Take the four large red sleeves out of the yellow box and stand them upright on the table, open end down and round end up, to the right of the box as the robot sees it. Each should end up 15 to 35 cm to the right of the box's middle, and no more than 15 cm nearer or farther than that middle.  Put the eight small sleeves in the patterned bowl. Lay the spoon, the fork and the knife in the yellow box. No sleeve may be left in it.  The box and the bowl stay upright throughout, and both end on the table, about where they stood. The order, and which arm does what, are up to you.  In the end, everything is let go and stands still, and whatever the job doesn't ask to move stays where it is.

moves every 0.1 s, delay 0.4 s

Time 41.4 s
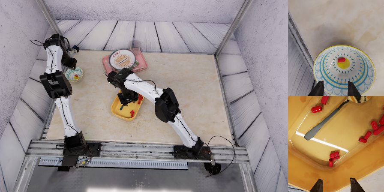C561 R482712357506600495590497543035 L384711424493598521591515461030

R501500498
hold
hold
hold
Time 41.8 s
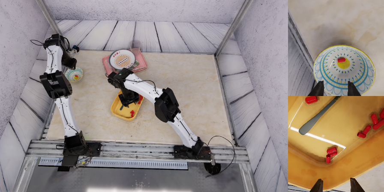C561 R484712355510599492590495544035 L384711424493598521591515461030

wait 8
R498505501505499497500
R497511502509498494500
R494520501513497492500
R493527503515497490500
R496534503511499492500
R498535505507501496500
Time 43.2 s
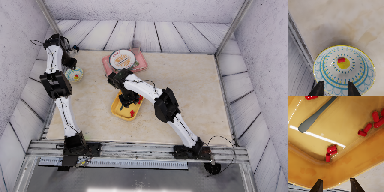C561 R484713354511599492589494545035 L384712424493598521591515461030

R501535506504502498500
R500533507503502500500
R498530507501502502500
R499529506499502504500
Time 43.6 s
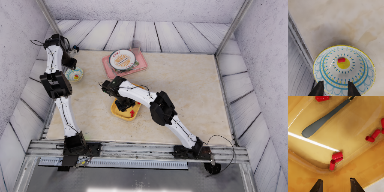C561 R480718352517599502586485549035 L384712424493598521591515461030

R504522503497502505500
R508516501495502505500
R508507503497502504500
R507505504498502503500
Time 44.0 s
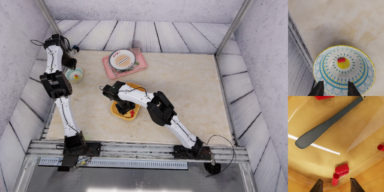C561 R480728352517598503585484549035 L384712424493598521591515461030

R507505503
R507506503
R507506503
R508505503
